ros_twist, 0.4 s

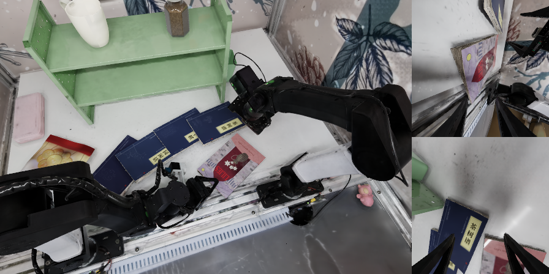R 257 -253 68, 37 -8 -92, -80 -53 -27, 80. L 70 -72 43, 29 -83 -47, 15 -45 88, 48. Camera -126 7 714, 47 -15 -87, -29 -96 0

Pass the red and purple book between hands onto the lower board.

right_twist: {linear: {x: -0.069, y: -0.034, z: -0.054}, angular: {x: 0.16, y: 0.48, z: -0.21}}
right_gripper: {position: 0.080}
left_twist: {linear: {x: 0.000, y: 0.000, z: -0.031}, angular: {x: 0.00, y: 0.00, z: -0.01}}
left_gripper: {position: 0.048}
